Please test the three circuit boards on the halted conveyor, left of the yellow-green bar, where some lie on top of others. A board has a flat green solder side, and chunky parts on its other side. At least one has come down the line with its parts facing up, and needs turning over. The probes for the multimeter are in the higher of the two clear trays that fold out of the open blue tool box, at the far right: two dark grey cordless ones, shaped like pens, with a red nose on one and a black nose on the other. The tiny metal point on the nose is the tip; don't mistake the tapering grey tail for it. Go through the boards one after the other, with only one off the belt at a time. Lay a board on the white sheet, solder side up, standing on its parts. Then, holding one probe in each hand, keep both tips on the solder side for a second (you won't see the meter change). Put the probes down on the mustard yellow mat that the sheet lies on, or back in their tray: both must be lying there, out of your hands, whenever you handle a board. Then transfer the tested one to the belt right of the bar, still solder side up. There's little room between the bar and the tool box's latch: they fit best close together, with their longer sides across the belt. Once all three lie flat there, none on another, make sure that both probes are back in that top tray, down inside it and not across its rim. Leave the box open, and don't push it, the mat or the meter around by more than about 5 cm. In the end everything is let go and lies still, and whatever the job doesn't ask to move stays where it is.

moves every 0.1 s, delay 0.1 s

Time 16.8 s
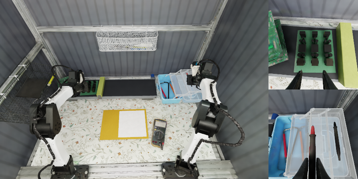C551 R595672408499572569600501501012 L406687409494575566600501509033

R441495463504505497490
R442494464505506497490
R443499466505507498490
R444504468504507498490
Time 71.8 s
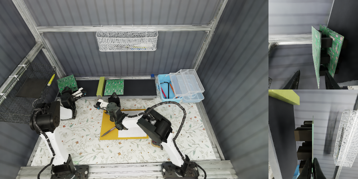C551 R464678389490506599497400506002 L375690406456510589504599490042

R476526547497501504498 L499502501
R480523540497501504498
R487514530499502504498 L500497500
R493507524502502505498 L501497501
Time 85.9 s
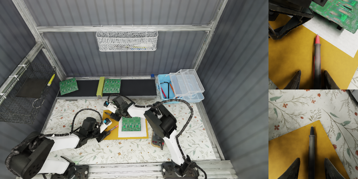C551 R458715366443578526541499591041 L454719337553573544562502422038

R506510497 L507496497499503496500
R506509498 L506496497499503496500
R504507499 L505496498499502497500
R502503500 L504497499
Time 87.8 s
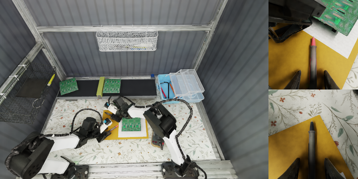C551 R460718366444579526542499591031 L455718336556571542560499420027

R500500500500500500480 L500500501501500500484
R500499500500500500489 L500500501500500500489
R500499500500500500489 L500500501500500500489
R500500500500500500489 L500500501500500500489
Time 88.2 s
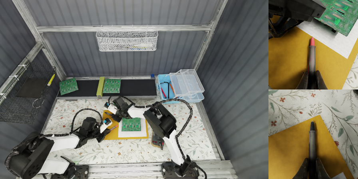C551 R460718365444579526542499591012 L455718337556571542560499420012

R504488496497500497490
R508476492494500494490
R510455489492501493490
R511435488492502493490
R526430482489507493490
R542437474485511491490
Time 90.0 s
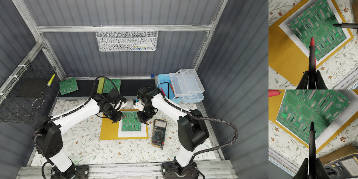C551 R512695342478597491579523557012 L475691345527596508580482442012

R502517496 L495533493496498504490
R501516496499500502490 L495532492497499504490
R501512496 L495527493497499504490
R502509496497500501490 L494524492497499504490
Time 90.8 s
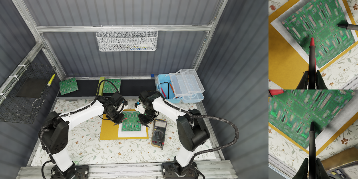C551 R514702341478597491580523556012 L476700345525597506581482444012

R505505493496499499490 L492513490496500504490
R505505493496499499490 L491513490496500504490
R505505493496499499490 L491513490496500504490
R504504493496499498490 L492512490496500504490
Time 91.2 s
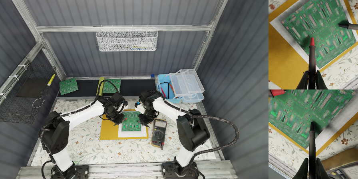C551 R514702341477597491579524556012 L475701344525597505581482444012

R504504493496499498490 L493509492496500504490
R504504494497500498490 L495506494497500503490
R503504494497500498490 L496505495498500503490
R503504494497500498490 L496505495498500503490
R503503495497500498490 L496505495498500503490
R503503495497500498490 L495505495498500503490
R503503495497500498490 L496505495498501502490
R503503495497500498490 L497504496
R503503495497500498490 L497504496
R503503495497500498490 L497504496
R503503495497500498490 L497504497
R503503495497500498490 L497504497
R503503495497500498490 L497504497
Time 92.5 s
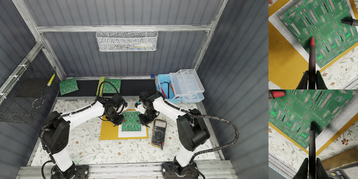C551 R514702341476597491579525556012 L475702343524597504581483444012

R503503495497500498490 L497504497
R503503495497500498490 L497504497
R503503495497500498490 L497503497
R503503495497500498490 L497503497
R503503495497500498490 L497503497
R503503495497500498490 L497503497
R503503495497500498490 L497503497
R503503495497501498490 L497503497
R503503495498501498490 L497503497
R503503495497501498490 L497503497
R504503496497501498490 L497503497
R504502496498501498490 L497503497
R503502495498500498490 L497503497
R503502495498500498490 L497503497
R507485490495501496490 L493487492496500504490
R510467484492501495490 L489470487493500506490
R507458490495501496490 L493460492496500503490
R499452504502501501490 L501452502502500498490
R493461513507501504490 L510458512507499494490
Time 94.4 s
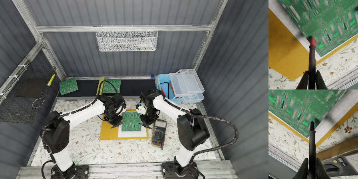C551 R517698336482597481580526554012 L471699338515599495582484445012

R493471513508501504490 L513464516509499492490
R493478510508501504490 L513470516509500492490
R493479511508501504490 L512472516509499492490
R492479513509501505490 L514472517510499491490
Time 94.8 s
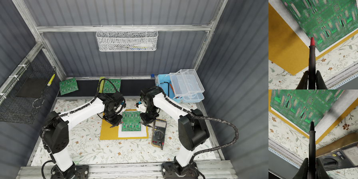C551 R517695336483597480580525554012 L470696338514599493582485446012

R491479513509501505490 L515473518511499491490
R492481512509501505490 L513476516510499491490
R494485509507500504490 L509480512508499493490
R496492506504500503490 L506486508505500495490
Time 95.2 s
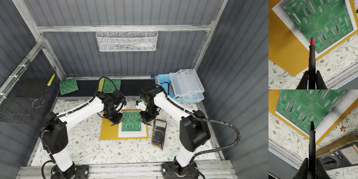C551 R516691338480597485580525555012 L472692340518598498582484445012

R497498504 L504493505503500497490
R498501502 L502499502
R498501501
R498501501
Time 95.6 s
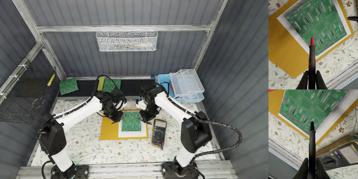C551 R516689339479597488580524555012 L474689342521598502581483444012

R499501501 L499502499
L499502499
L499502498
L499502498
L499502498
L499502498
L499502498
L499501499
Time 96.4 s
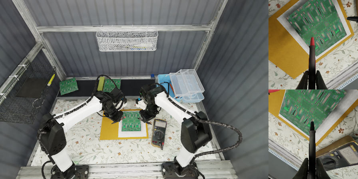C551 R515689340479597488580524555012 L474689342522598502581483444012

hold
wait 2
L501509508514506492490
L501517516529513484490
L490521510538518479490
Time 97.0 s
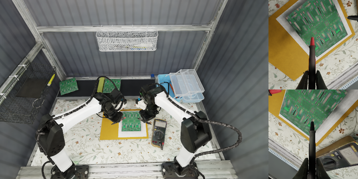C551 R515689339478597488580525555012 L473692341524597505579483442012

L486513513544521475490
L485506513542519476490
L487501512539518479490
R479504518510496505490 L492497514533515484490
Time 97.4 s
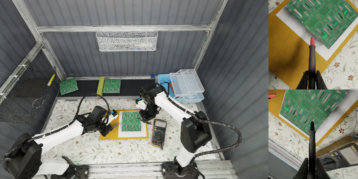C551 R515689339478597487580525555012 L461704335543586527567490426012

R457506536520493510490 L493497514528512488490
R434510546527487513490 L499501517520507492490
R422511550531483514490 L503509517514504495490
R418511550531482514490 L506512514509503497490
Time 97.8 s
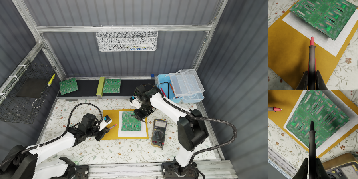C551 R503693346471596499573523565012 L455709334553575539560499420012

R418509550532482515490 L505516511505502498490
R420508547531483515490 L504512509504501498490
R422507544530483514490 L504509509503501499490
R431506538527485512490 L502507507502500499490
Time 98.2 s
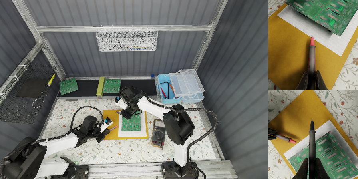C551 R479700357459590513556514582012 L455715335553575538559499419012

R438504534524487511490 L501506506501499500490
R452502528520490509490 L500504505
R460500524517492508490 L500503505
R474507517513495506490 L501502506
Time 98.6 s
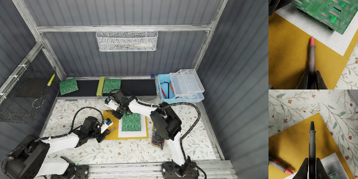C551 R463707363450584520543504590012 L455717335553576538559499419012

R484515511509498504490 L501502506
R491518508507499502490 L501501506
R496520504505500501490 L501501506
R499519502504500500490 L501500505
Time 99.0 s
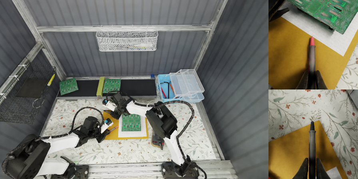C551 R459711366447582523541501591012 L456717335553576538559499419012

R499516501503500500490 L500500505
R498512500503500500490 L500499504
R499510499502501501490 L499499503
R499507499
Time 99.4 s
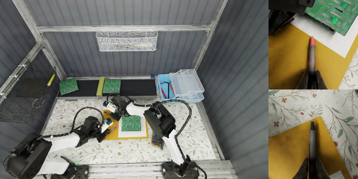C551 R459716365448583522540501591012 L456717336554575539559499419012

R499505499
R498503501
R498503501
R498503500
R498503500
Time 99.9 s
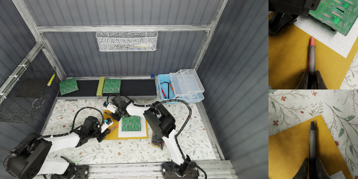C551 R459716365448582522540501591012 L456717336553575539560500420012

R499503500
R499501501
hold
hold
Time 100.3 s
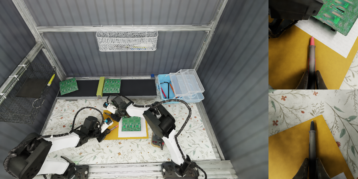C551 R459717365447582524540500591012 L456717336553575539560500420012

hold
hold
hold
R500501499499500499515 L501500500500500500515
R500501499499500499515 L501500500500500500515
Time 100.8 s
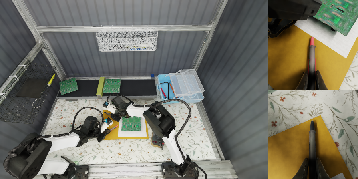C551 R459717365447581524541499591012 L456717336553575539560500420012

R500500499499500499513 L501500500500500500512
hold
hold
hold
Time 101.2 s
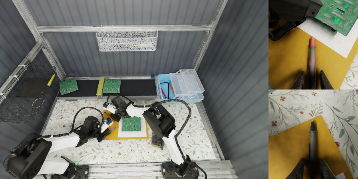C551 R459717365448582524541499591026 L456717336553575540560500420025

R504485497497500496500 L491493482493503503500
R508470493495500494500 L481486464486505506500
R506445503503502494500 L475461470493505503500
R506426511511503495500 L472445480501505499500
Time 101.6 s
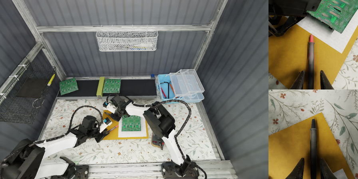C551 R460716364452585521541501591026 L453712334552577538560499420025

R521422504534503492506 L459447504515501499506
R536425495553502489506 L450455524525498499506
R552444473561501483514 L438467539529494508506
R553455468563502482511 L434470548532492515500
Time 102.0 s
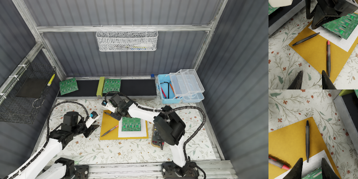C551 R467699360460580544540471587034 L437692340549566558567514427031

R553457469563504484516 L432468557533491526500
R554453469563506487510 L429464564534488535500
R552447466560508493516 L431461569535487542506
R550443463557509499511 L430456570536485546506
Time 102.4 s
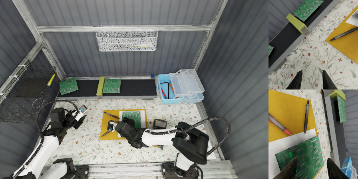C551 R484696341470553579519422560054 L415687356525557578569547444035

R540461468546506502510 L433452568536484547506
R533481474536504503500 L434446566537484547500
R519506487521502499500 L437448562535484546500
R508526494511499495500 L439451557533485545500
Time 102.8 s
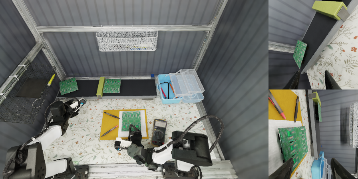C551 R493694329470521593509403525065 L396684376493540591546583467042

R503517501506499497500 L447459548528487540500
R499500505503500503500 L454465541524489535500
R496492508503500507500 L465480531516492526500
R495498511502500506500 L474496524508495518500
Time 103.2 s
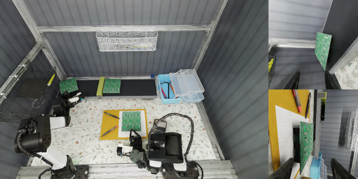C551 R494704328469519593499402520065 L381683392473519595516598485042

R498504513502500503500 L484496512505497511500
R499504512501501503500 L491493505505498507500
R501500509501501503500 L495487501506499504500
R501498508501502503500 L497488501506499503500
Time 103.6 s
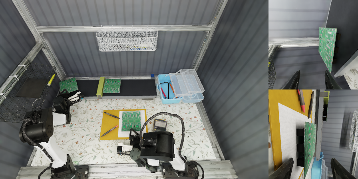C551 R494708331470520593497402520065 L377685396470514594506599487042

R502496506501502503500 L497491501505499502500
R502495505501502503500 L497492501504499502500
R502494504501502504500 L497494500503499501500
R501494504501501504500 L498495500
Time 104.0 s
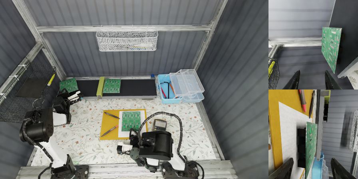C551 R494708331470520593497402520065 L377683396469511594504599490042

R502494504501502504500 L498497500
R502494504501502504500
R501495504501501503500
R501496502
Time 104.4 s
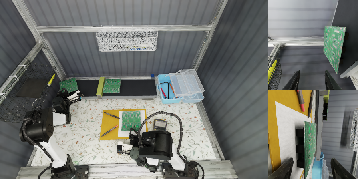C551 R494708332471519594499402520065 L376682396468509594504600492042

R501497501
hold
hold
hold
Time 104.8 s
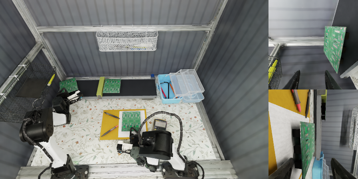C551 R494707332471518594501402519065 L376682396468509594504600492042

hold
R495501506500498499500
R489501512500496498500
R489501517500497499500
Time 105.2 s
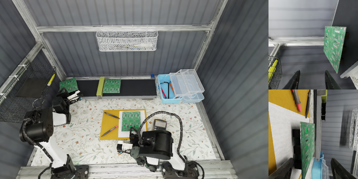C551 R494707333470518594500402519065 L376682396468509594504600492042

R489501518500498499500
R493500511
R496499505500500500500
R497499501500500500460
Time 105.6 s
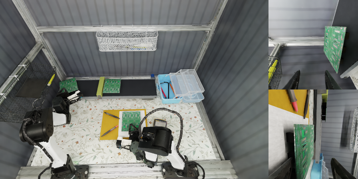C551 R493707338471518594499402519065 L376682396468509594504600492042

R497499500500500500460
R497499500500500500460
R497499500500500500473
R497499500500500500484
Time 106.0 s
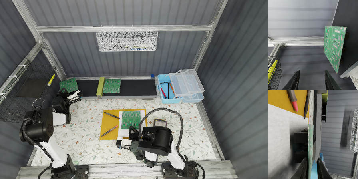C551 R493707339470518594499402519009 L376682396468509594504600492042

R497499500
R497499500
R498499501
R500488502502499495498
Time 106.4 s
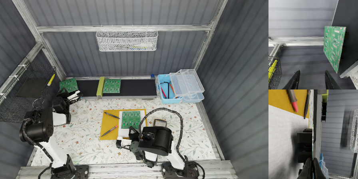C551 R492707339471518594499402519002 L376682396468509594504600492042

R502476503504499491498
R497452505507497492498
R495433507509496495498
R491426521511494500498 L499508509503500501500
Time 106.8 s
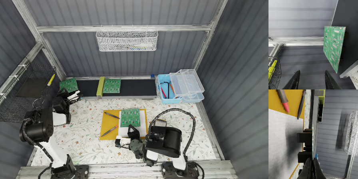C551 R491698339470516594493401515002 L376682396468509594504600491042

R486427533511493503498 L497515518507500502500
R484450554508494503498 L497526520505500501500
R484469566506493502498 L499528516503500501500
R486486574504494501498 L500514512504500501500
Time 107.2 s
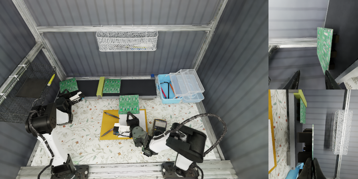C551 R490677353469506595498400505002 L375693401468511594504599489042

R487496576502494500498 L500504510505500501500
R486500575501494501498 L500500508504500501500
R487497574502494503498 L501500507504500501500
R489502570502496504498 L502501505503501501500
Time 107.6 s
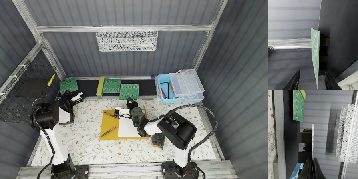C551 R490679380471508595496400507002 L374698404468511594504599490042

R491509565501497505498 L502502503
R493514554501497505498 L503500501
R495515545500498506498 L503497501
R498507533502499506498 L503495501
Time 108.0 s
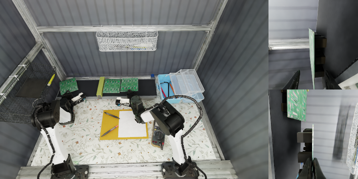C551 R490688401471512595495401511002 L374700405468512594504599489042

R499499526504500506498 L503494501
R498489516505500506498 L503495501
R497483510506499506498 L503496501
R497480506506499506498 L503496500
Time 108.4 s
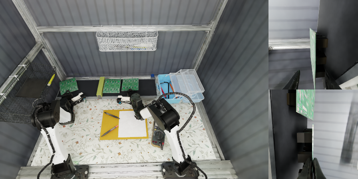C551 R490694408472516595495401515002 L374699405468510594504599491042

R497480505507499506498 L502498500
R498480506507499506498 L502498500
R498480506507499506498
R498481505506500506498
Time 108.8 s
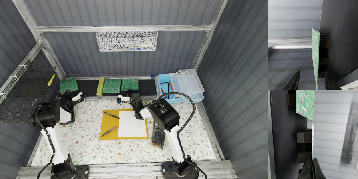C551 R490694408472515595495401515002 L374698406468508594503600493042

R499484503506500505498
R499488502505500504498
R499492501503500502498
R499496500
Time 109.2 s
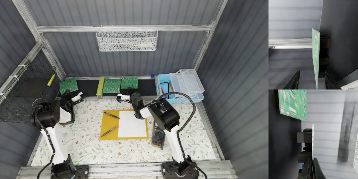C551 R490690409471510595499401510002 L374698406468508594503600493042

hold
hold
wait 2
R500504500501500501498
R500507500502500502498
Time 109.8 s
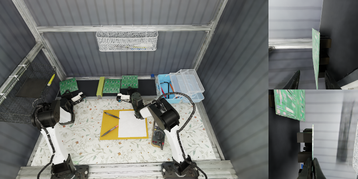C551 R490689410471509595500400509002 L374698406468508594503600493042

R500514500
R500520500
R500519499
R500516499500500500498
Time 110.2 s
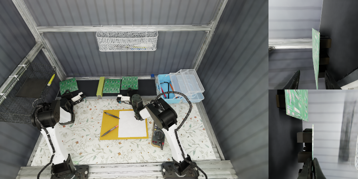C551 R490694410471508595501400508002 L374698406468508594503600493042

R500510499499500499498
R500507499
R500505500499500499540
R500505500499500499540
